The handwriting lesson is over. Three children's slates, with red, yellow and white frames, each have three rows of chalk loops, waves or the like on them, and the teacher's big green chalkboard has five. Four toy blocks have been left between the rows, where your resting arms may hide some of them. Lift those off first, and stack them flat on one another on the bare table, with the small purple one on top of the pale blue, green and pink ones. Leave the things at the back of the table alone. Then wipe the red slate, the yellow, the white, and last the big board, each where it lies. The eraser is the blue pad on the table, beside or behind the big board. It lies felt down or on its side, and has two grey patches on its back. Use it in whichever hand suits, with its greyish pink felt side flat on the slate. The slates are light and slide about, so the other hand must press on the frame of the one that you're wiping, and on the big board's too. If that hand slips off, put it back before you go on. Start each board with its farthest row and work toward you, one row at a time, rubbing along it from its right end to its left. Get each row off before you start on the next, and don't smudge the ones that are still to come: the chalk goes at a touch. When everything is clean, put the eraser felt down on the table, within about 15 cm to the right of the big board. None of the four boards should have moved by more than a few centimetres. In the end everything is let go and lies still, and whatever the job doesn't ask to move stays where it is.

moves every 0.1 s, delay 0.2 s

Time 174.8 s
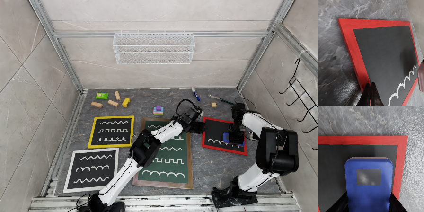C552 R607717360519598504478508403054 L571724380573566519566439457000

R502507497498499500490 L495513495497499504500
R503509497 L495513495497499504500
R502506497 L495513495497500504500
R501503498 L495513495497500504500
L495513495497499504500
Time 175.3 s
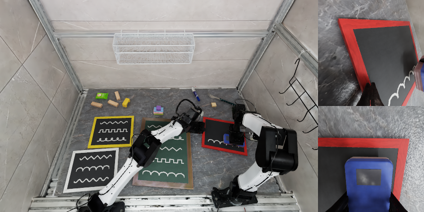C552 R608719359518598502479506402054 L571724380573566519566439457000

L495513495497499504500
L495513495497499504500
L495513495497499504500
L495513495497499504500
L495513495497499504500
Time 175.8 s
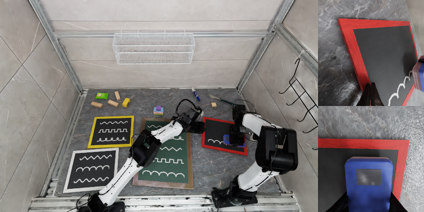C552 R608720359518598502479506402054 L571724380573566519566439457000

L495513495497499504500
L495513495497499504500
L495513495497499504500
L495513495497499504500
L495513495497500504500
L495513495497499504500
R499509498497500501490 L495513495497499504500
R498519495493500501490 L495513495497499504500
R498522494492500501490 L495513495497499504500
R498523493492501501490 L495513495497500504500
R499518494494501501490 L495513495497499504500
R499515495495501501490 L495513495497499504500
R497509497497501501490 L495513495497499504500
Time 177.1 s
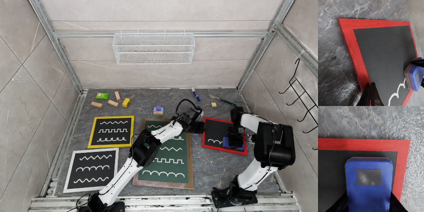C552 R608724358518598496480500402055 L571724380573566519566439457000

R496503500499501501490 L495513495497499504500
R484503502 L495513495497499504500
R472503504 L495513495497499504500
R462504506 L495513495497499504500
R460504508 L495513495497500504500
R462503508498504501490 L495513495497499504500
R461503509499505501490 L495513495497499504500
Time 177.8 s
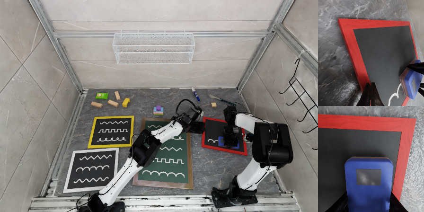C552 R600724359519598497483501402055 L571724380573566519566439457000

R465500508499505501490 L495513495497499504500
R470498507499505500490 L495513495497500504500
R483507501496505499490 L495513495497500504500
R494516495493505498490 L495513495497499503500
R501516493493504498490 L495513495497500503500
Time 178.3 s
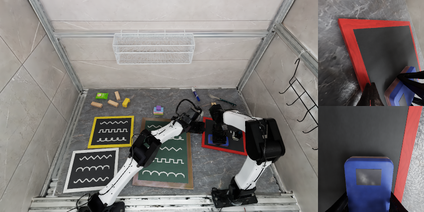C552 R586724363518598499483502402055 L571724380573566519566439457000

R501514493494503499490 L495513495497499504500
R502501497499503501490 L495513495497499504500
R502487501503503503490 L495513495497499504500
R506474503508503503490 L497491497500500501500
R511461505512502503490 L499470498502500498500
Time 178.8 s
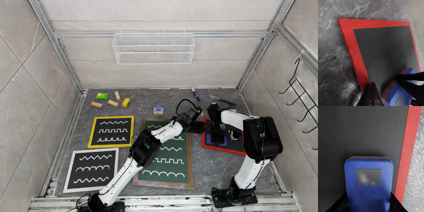C552 R586725363519598497481501402054 L571724380573566519566439457000

R514454505514501502490 L500449500505499495500
R515455504513500501490 L502428502508499493500
R510473500507500500490 L503429502508500493500
R505487498 L506430505508500492500
R502497498 L508430506509500490500
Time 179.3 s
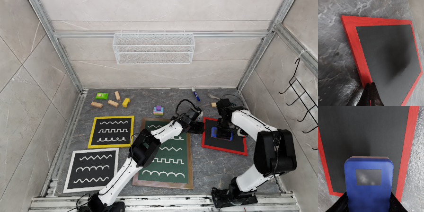C552 R590709366516598516478519404054 L569724379571568518569440458000

R501499499 L509430507510501489500
L509430507510501489500
L510430508510501489500
L510431508510501489500
L510436508510501489500
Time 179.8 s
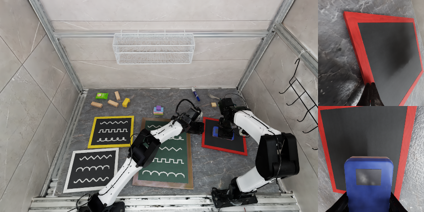C552 R590708365516598515479518404054 L568722379570569518569441459000

R501499501 L509447507508501491500
R501499502 L507462505506501493500
R501499502 L506480503504501495500
R501499502 L504493502502501497500
R501499502 L502499500
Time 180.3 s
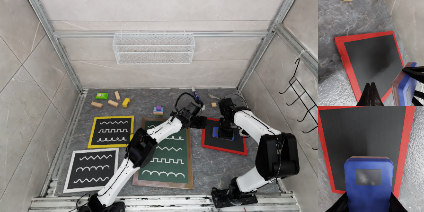C552 R591708365516598515479518404054 L570707381575561523564439454000

R501499502 L501500500
R501499502
R500499502
L500502500
L500502500
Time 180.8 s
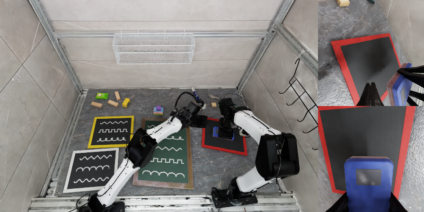C552 R591708365516598515479518404054 L571706381577560523563438453000

L499502500
L499502500
L500502500
L499502500
R495501491499494500490 L486499494499499506540
R490502483497488499490 L472496489498498511540
R488503476497485498490 L462494485497498514540
R485504469496482498490 L455489485498497517539
R485505467496482498490 L451490485498497518530
